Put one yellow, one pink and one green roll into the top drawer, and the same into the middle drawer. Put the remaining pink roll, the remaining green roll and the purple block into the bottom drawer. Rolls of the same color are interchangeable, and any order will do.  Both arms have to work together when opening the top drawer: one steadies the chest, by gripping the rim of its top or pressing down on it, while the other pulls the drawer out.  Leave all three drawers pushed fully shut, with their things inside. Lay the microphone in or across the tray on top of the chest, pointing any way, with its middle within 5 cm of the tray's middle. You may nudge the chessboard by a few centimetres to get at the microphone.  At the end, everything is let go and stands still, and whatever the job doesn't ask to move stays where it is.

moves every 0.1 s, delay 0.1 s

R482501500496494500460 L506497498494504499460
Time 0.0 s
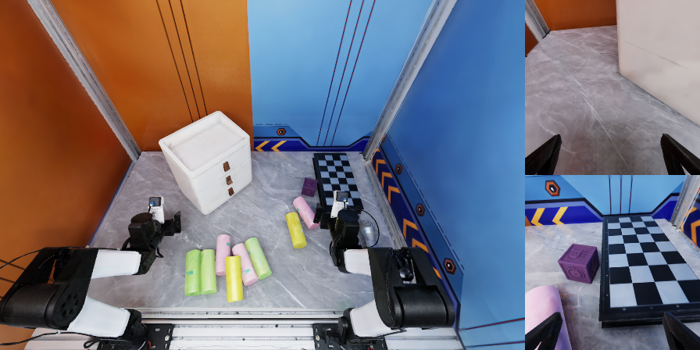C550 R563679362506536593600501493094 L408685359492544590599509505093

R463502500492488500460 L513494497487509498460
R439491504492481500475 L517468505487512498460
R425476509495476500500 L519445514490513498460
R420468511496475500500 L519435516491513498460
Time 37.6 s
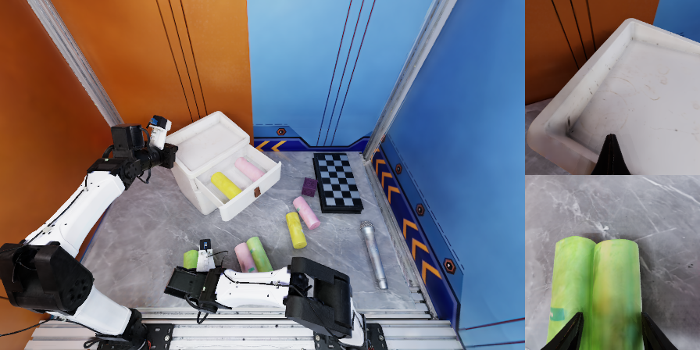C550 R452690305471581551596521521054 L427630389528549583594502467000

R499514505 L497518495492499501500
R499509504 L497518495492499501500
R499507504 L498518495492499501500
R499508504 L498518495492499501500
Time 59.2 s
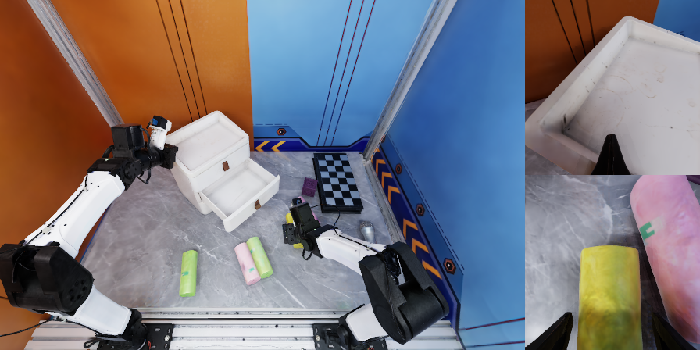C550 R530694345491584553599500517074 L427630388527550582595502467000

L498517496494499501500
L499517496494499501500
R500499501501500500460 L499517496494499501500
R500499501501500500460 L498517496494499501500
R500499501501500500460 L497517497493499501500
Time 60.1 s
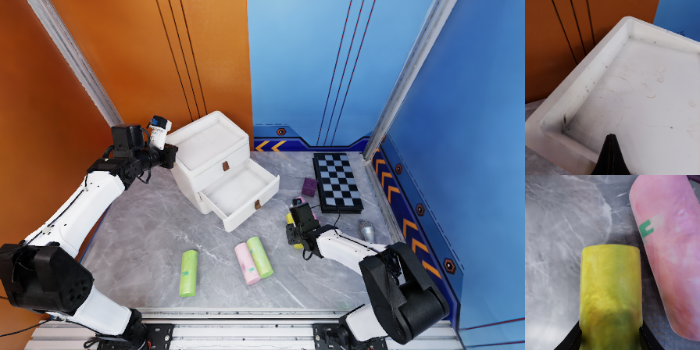C550 R531694344491585552599500517040 L427630388527550582595502467000

R489427499510489503490 L498517496494499501500
R476414520520483507490 L497517497494499501500
R467413531525478510490 L498517497494499501500
R461425535520476509490 L498517496494499501500
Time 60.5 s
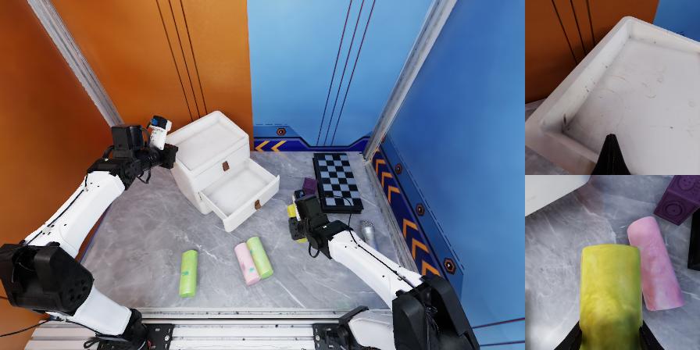C550 R529675345485579560597499525040 L427630388527550582595502467000

R457431537516476508490 L498517496494499501500
R452436543510476507490 L498517496493499501500
R450445544505477505490 L499517496494499501500
R445460543499477502490 L498517496494499501500
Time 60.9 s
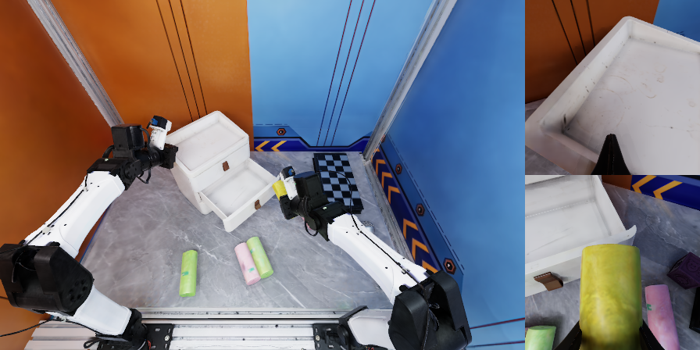C550 R517656357467569565589500545040 L427630388527550582595502467000

R441471542496477500490 L498517496494499501500
R441481536494478499490 L498517497493499501500
R443488529493480499490 L498517496493499501500
R451494519493483499490 L498517496494499501500
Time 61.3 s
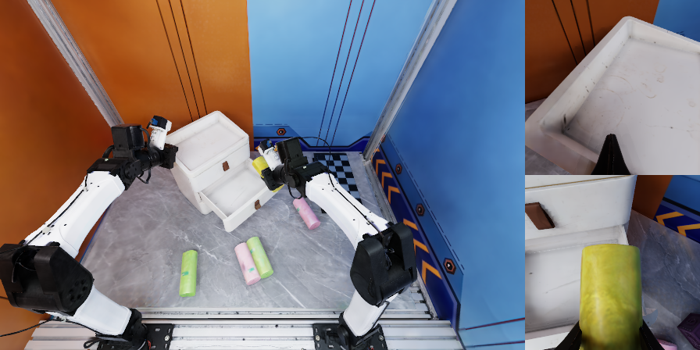C550 R501648375457570557580500561040 L427630388527550582595502467000

R459496514494486499490 L498517496494499501500
R469502509495489498490 L498517496494499501500
R474506508496491498490 L498517496493499501500
R481514505497494498490 L498517496494499501500
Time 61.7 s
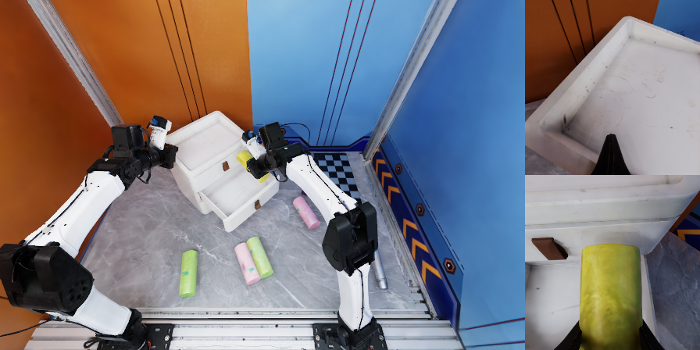C550 R489648383454574548572500569040 L427630388527550582595502467000

R486518505498496498490 L498517497494499501500
R491522503498498498490 L498517496494499501500
R494522504499499498490 L498517496493499501500
R497525503499499497490 L498517496494499501500
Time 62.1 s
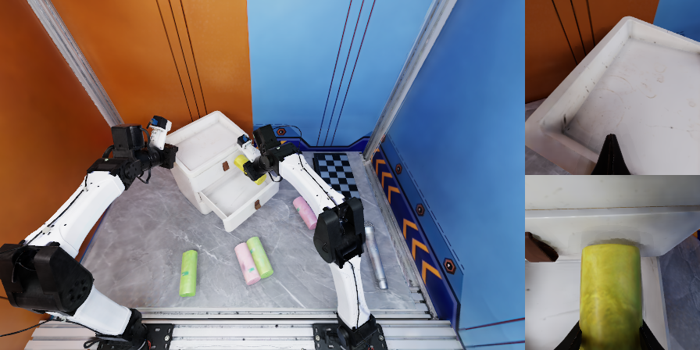C550 R487656385456578544571500571040 L427630388527550582595502467000

R498530502499500496490 L498517496494499501500
R498532502499500496490 L498517496494499501500
R498533502499500496490 L498517496494499501500
R495528499497499498490 L498517496493499501500
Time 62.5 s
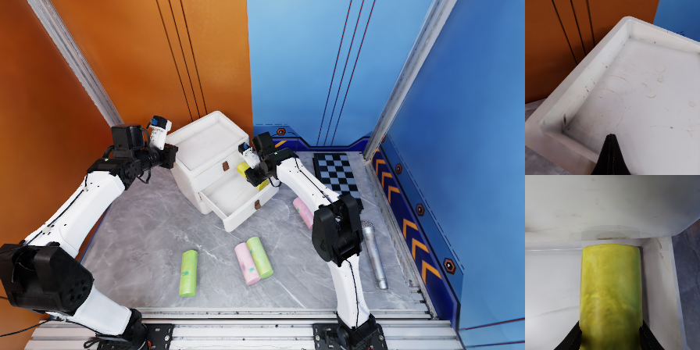C550 R489665385461582542572499570040 L427630388527550582595502467000

R493524496496498501490 L498517496494499501500
R492513496497498502490 L498517496494499501500
R492507497499498503490 L498517496493499501500
R491501499500498503490 L498517496493499501500
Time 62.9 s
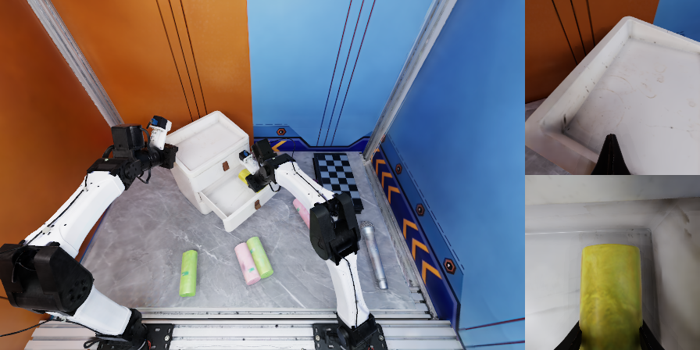C550 R490673384464585538572499570040 L427630388527550582595502467000

R490500499500498503490 L498517496494499501500
R491499499500498503490 L498517496494499501500
R491499499500498503490 L498517496493499501500
R491499499500498503490 L498517496494499501500
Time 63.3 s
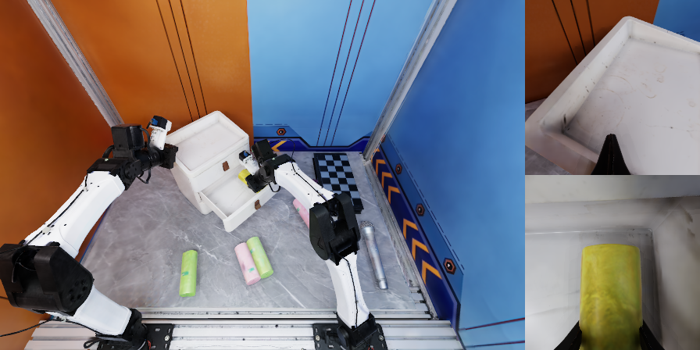C550 R489673384464585538572499570040 L427630388527550582595502467000

R493499500500498503490 L498517496494499501500
R496500500 L499517496494499501500
R498499501 L499517496494499501500
L498517496494499501500
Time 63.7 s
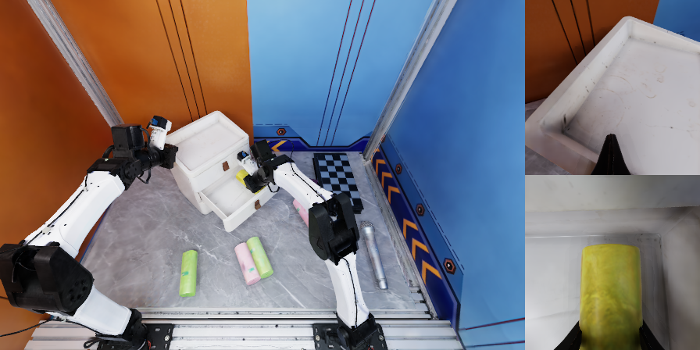C550 R487673383461584538570501571040 L427630388527550582595502467000

L497517497494499501500
L498517497493499501500
L498517496494499501500
R501499501500501500516 L498517496494499501500
R501499500500501499516 L498517497494499501500
R505486495497501498514 L498517496494499501500
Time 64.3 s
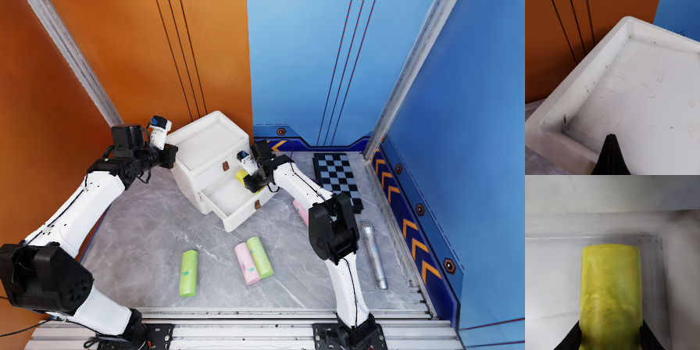C550 R487673383460584537570501571047 L427630388527550582595502467000

R508472489494501496500 L498517496494499501500
R512456491497502498500 L498517496493499501500
R517450493500503499500 L498517496494499501500
R536460487501505500500 L499517496494499501500
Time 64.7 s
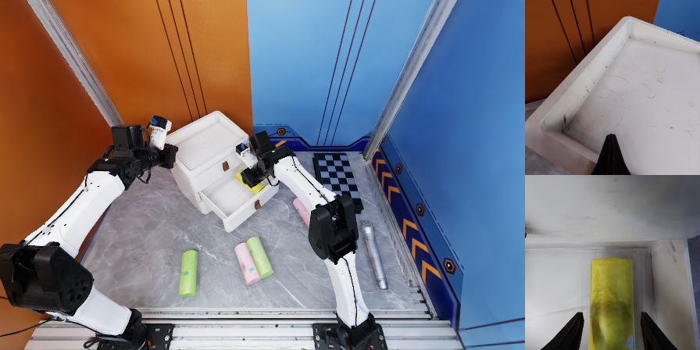C550 R487663384460583538570501571054 L427630388527550582595502467000

R551462481502507501500 L498517496494499501500
R570463474503510502500 L498517496493499501500
R577464472506511503500 L498517497494499501500
R575479471507511503500 L498517496494499501500
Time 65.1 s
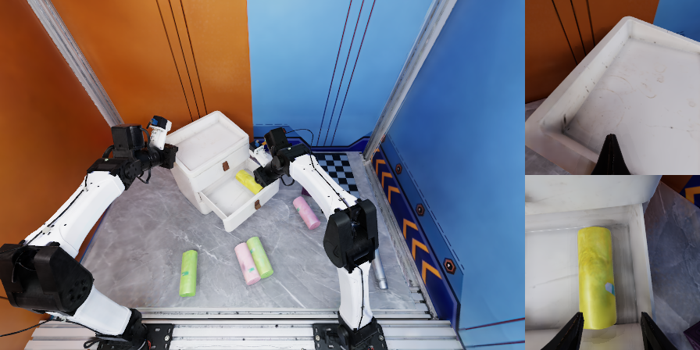C550 R502657378463584540576502565054 L427630388527550582595502467000

R571496471506510502500 L498517496494499501500
R563517474505510502500 L498517497494499501500
R557530477505510501500 L498517496494499501500
R546535480505509501500 L498517496494499501500
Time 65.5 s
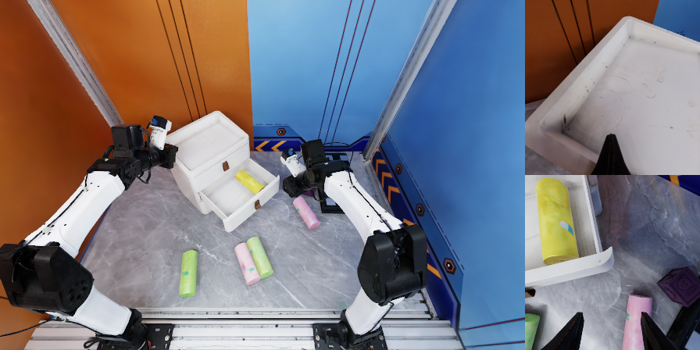C550 R526660368468583545584502554054 L427630388527550582595502467000

R538534484506508501500 L498517496494499501500
R533529485504508500500 L498517496494499501500
R532527483501508498500 L498517497494499501500
R522512490502506498500 L498517496494499501500
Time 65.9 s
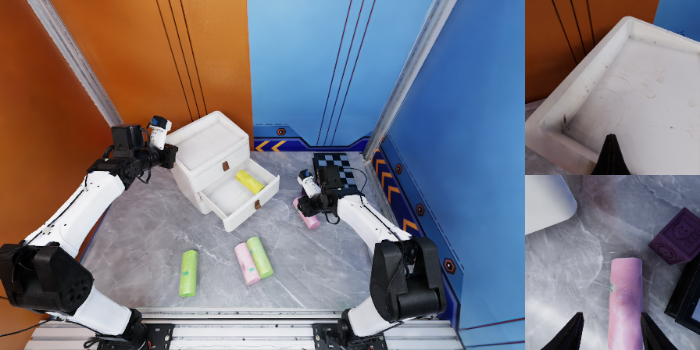C550 R539676360473585546589504545054 L427630388527550582595502467000

R513500496503503498500 L498517496494499501500
R506491501505502498500 L498517497494499501500
R505490500504501498500 L498517496493499501500
R505491498503501498500 L498517496493499501500
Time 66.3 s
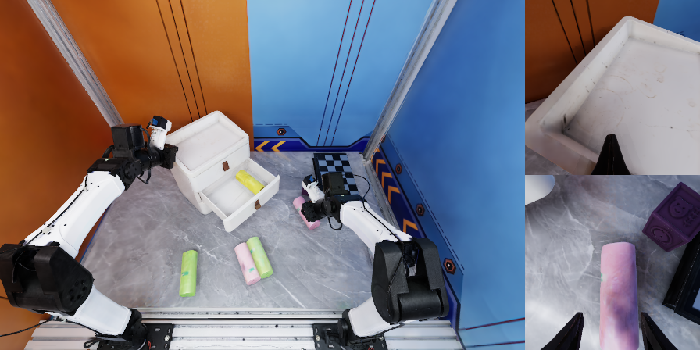C550 R542679359475585546590504543054 L427630388527550582595502467000

R505493497502501498500 L498517496494499501500
R505495497 L498517496494499501500
R504499497 L498517496493499501500
R503503497 L499517496493499501500
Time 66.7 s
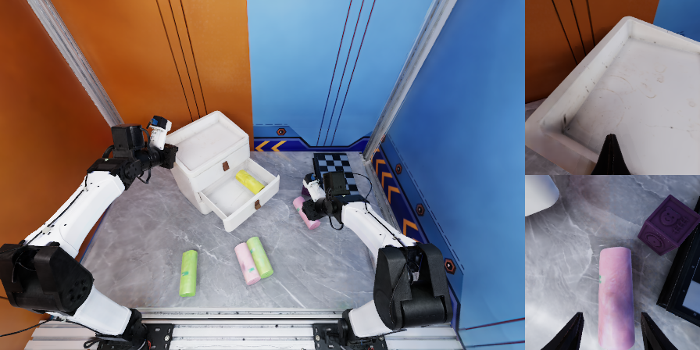C550 R543677359476584549591501542054 L427630388527550582595502467000

R502503497 L499517496494499501500
R501502497 L498517496494499501500
R500501498 L497517497494499501500
L497517497494499501500
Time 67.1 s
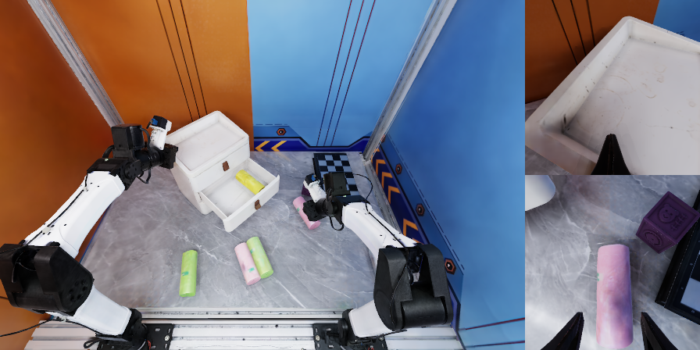C550 R543677358477584549591501542054 L427630388527550582595502467000

L498517496494499501500
L499517496494499501500
L499517496494499501500
L498517496494499501500
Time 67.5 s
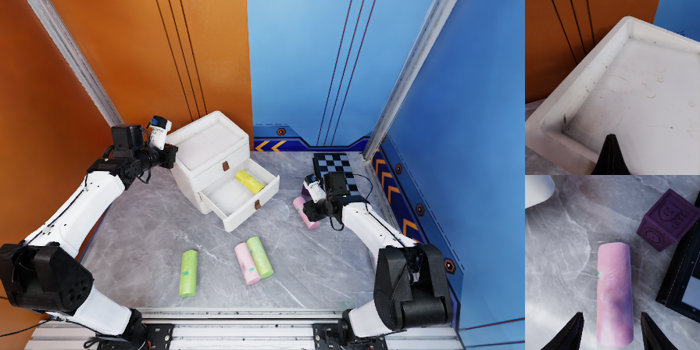C550 R543677358477584548591501542054 L427630388527550582595502467000

L497517497494499501500
R498509511504500501521 L497517497494499501500
R497518522507500501521 L498517496493499501500
R496532525506501501511 L499517496494499501500
R495542525504501501500 L499517496494499501500
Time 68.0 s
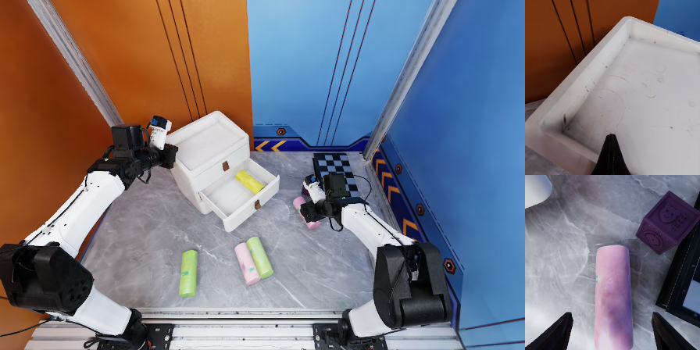C550 R543680360477583550591500542074 L427630388527550582595502467000

R495541515500500500500 L498517496494499501500
R494535507498500500500 L498517497494499501500
R496520506 L498517497494499501500
R496511505 L498517496494499501500
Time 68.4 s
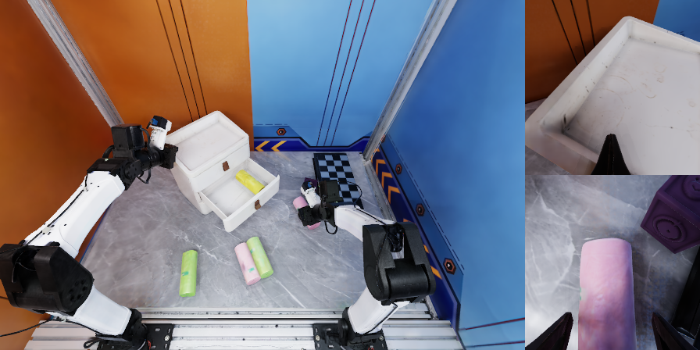C550 R543692362477585548591501542074 L427630388527550582595502467000

R496507504 L498517496494499501500
R496507503 L498517497494499501500
R496507502 L498517496493499501500
R496507502 L498517496494499501500
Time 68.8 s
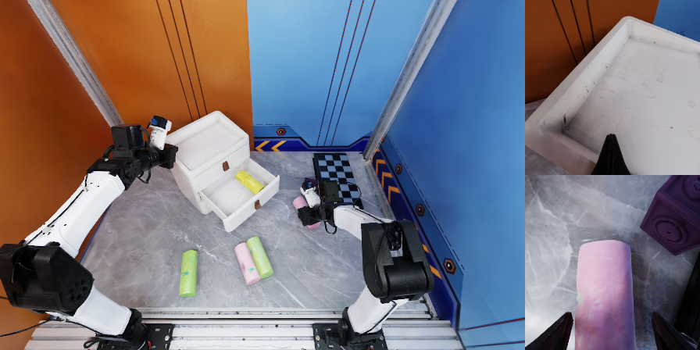C550 R543693363477584549591500541074 L427630388527550582595502467000

R496507501 L498517496494499501500
R497505501 L498517497494499501500
R499502500 L498517496494499501500
L498517496494499501500
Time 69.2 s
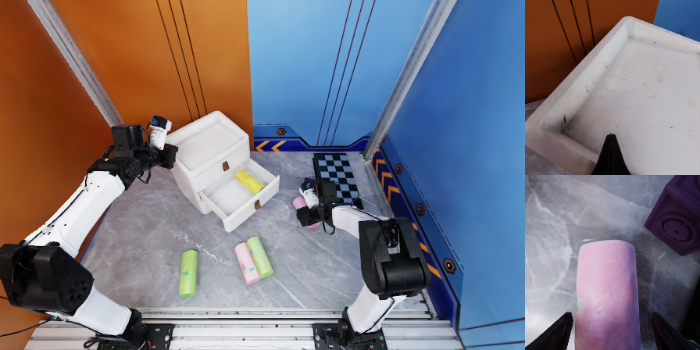C550 R542694363477584549591501541074 L427630388527550582595502467000

L498517496493499501500
L498517496493499501500
R500500500500499500460 L498517496494499501500
R500499500500499500460 L498517496494499501500
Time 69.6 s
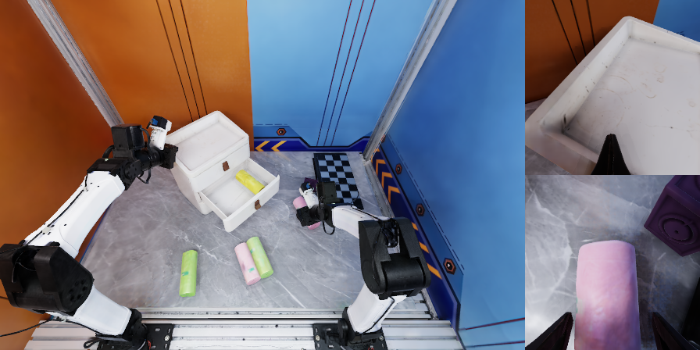C550 R542694364477584549591501541065 L427630388527550582595502467000

R500499500500499500460 L498517496493499501500
R500499500500500500461 L498517496493499501500
R501487489497499501462 L498517496494499501500
R502474479494499501462 L498517496494499501500
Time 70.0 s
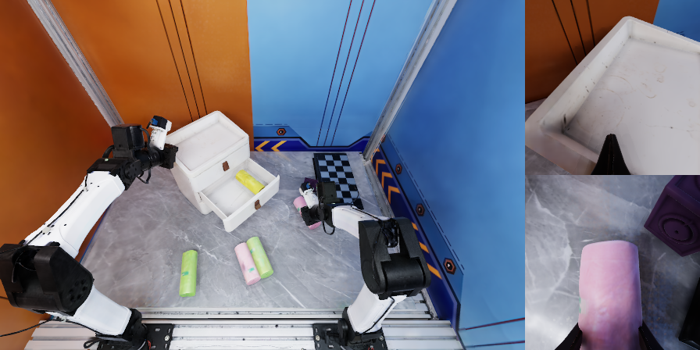C550 R542694363477584549591501541039 L427630388527550582595502467000

R494450475496498503462 L498517496494499501500
R485427479501497504490 L498517496494499501500
R471414489509496505490 L498517496494499501500
R459413492512494506490 L498517496493499501500
